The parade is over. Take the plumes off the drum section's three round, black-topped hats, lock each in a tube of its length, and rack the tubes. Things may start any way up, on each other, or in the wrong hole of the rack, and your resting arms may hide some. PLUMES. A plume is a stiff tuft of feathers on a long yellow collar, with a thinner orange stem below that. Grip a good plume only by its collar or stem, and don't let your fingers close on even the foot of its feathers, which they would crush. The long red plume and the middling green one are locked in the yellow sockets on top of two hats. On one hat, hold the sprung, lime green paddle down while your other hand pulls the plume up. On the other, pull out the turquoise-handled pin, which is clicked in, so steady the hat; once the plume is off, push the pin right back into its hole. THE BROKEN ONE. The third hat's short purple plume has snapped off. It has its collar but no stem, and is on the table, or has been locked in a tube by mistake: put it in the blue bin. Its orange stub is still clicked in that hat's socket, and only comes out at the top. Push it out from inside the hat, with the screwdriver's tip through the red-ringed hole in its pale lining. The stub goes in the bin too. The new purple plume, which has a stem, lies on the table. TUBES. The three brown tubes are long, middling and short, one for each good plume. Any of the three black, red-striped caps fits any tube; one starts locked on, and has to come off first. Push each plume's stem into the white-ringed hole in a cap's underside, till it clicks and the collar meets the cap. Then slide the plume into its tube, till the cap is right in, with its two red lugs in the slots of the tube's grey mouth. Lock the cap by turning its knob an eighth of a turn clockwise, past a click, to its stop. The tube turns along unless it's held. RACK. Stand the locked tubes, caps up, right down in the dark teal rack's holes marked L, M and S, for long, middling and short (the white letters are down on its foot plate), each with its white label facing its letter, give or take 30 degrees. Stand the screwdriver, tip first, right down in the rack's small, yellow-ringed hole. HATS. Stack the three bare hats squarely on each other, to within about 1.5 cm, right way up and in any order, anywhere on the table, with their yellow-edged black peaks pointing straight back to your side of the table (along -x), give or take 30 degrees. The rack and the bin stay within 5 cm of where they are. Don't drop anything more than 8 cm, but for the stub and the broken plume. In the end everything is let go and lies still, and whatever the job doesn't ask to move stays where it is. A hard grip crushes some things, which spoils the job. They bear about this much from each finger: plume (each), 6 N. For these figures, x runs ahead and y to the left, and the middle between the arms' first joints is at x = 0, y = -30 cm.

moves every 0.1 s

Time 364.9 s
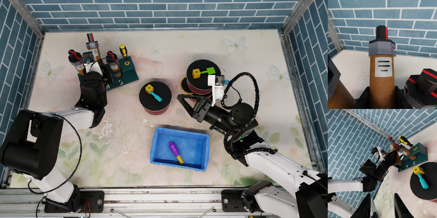C568 R510657325415501552528585544034 L434679372479521596598500521037

L504498503503501500490
L504498502
L504498502
L503498501
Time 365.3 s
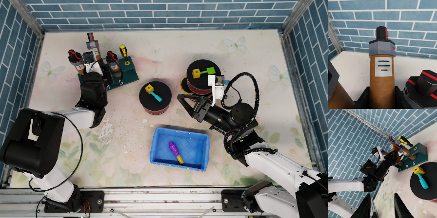C568 R510657325415501552528585544034 L434679373479519596598500521037

L502499501
hold
hold
L502491494
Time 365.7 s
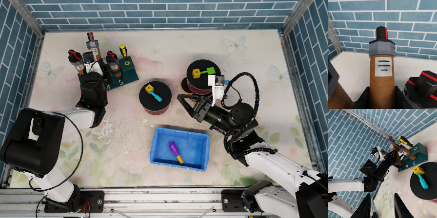C568 R510657325415501552528585544034 L434679373479518596598500521037

L503484488
L504481481
L505477475
L504475472
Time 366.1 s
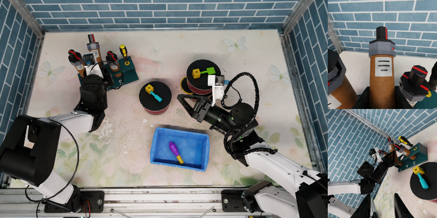C568 R510657325415501552528585544034 L436676368481519596598501519037

L503478472
L502485470
L503489468
L503493466
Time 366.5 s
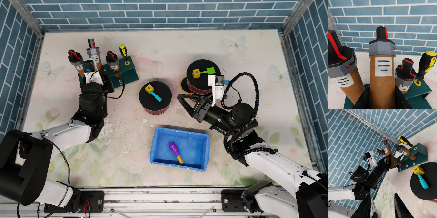C568 R510657325415501552528585544034 L438673360482519597598501518036

L502493466
L507497465496497496490
L513501463492496493490
L511503470491496493490
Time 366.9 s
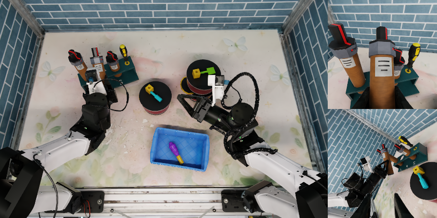C568 R510657325415501552528585544034 L444672350484522596599498517036

L509516471486494492490
L507529472482491492490
L508534469479493493490
L509531467480497494490
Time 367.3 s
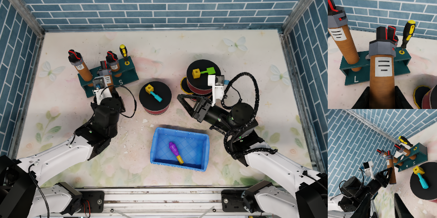C568 R510657325415501552528585544034 L449681342484539591598495519036

L501522473484497496490
L497519469484500495490
L499519464483503493490
L500514469487503494490
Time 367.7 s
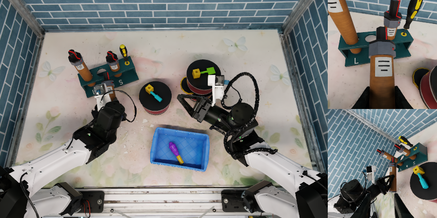C568 R510657325415501552528585544034 L450686334488552584598492519036

L497520463484503493490
L493526457481504493490
L492521462484503494490
L490523465484502494490
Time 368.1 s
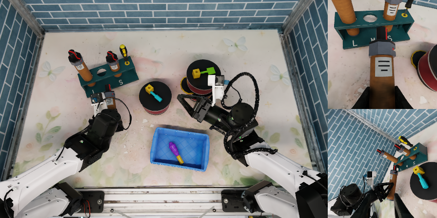C568 R510657325415501552528585544034 L450691325496563577598487516036

L490525468484501495490
L489527468484501496490
L488523471486500496490
L491520479490500498490
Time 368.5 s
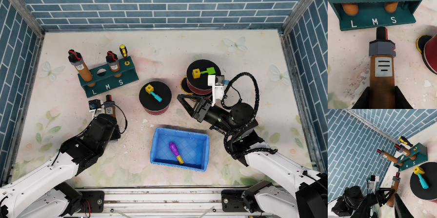C568 R510657325415501552528585544034 L448697319501572569597484515036

L493518486494499499490
L494517490496499500490
L495512493497498500490
L496509495
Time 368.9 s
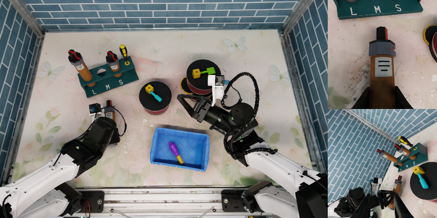C568 R510657325415501552528585544034 L447701316501575566598484516036

L497508497
L496510496
L496512496
L496509496
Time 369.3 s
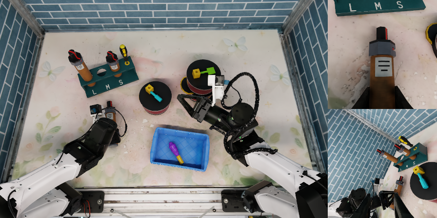C568 R510657325415501552528585544034 L447704316501575566597484516036

L496505497
L496502496
L496502496
L495503495
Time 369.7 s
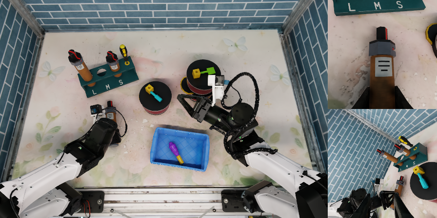C568 R510657325415501552528585544034 L448704316501575567597484516036

L495503495
L496502496
L496501497
L497501497
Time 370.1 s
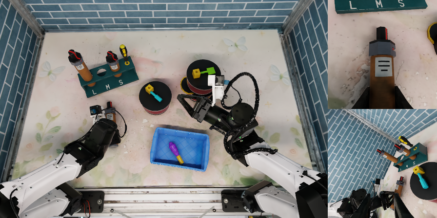C568 R510657325415501552528585544034 L447705316501575566597484517036

L497501497
L498501498
L498501499
hold
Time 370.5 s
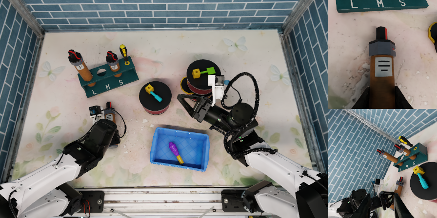C568 R510657325415501552528585544034 L447705315501575566597484517036

hold
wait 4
L499501499500500501524
L499501499500500500524
L499501500500500500517
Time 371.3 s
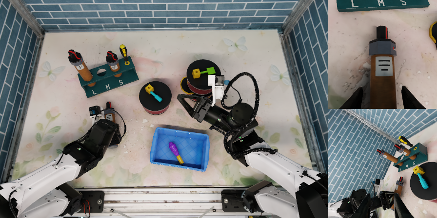C568 R510657325415501552528585544034 L446705315501576566597484518059

L500500500
hold
hold
L502495498
L502491495
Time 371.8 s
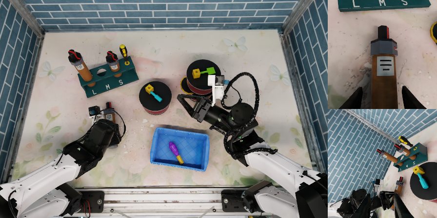C568 R510657325415501552528585544034 L446705315500575566597484518059

L502484490
L502479486
L504472481
L504465478
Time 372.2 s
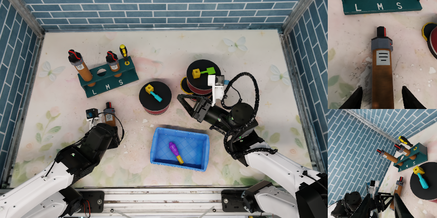C568 R510657325415501552528585544034 L447698310502574567597483516059

L502470483491500503500
L498479488482500505500
L495496499475500506500
L495510504470502505500
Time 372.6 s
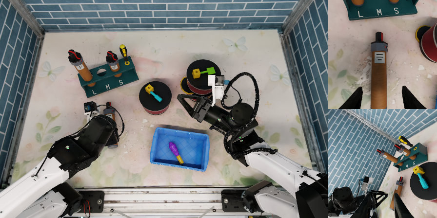C568 R510657325415501552528585544034 L447690311498582557597488520059

L497515504468504503500
L503509504469506500500
L507498504470507498500
L507493503470507497500
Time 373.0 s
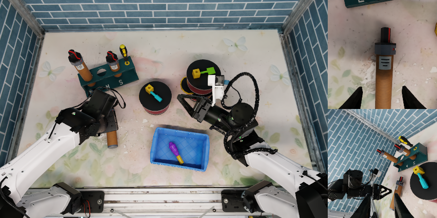C568 R510657325415501552528585544034 L446692316495595532597497523059

L505499498472506497500
L503506491474505497500
L503512486476505497500
L503510486480504497500
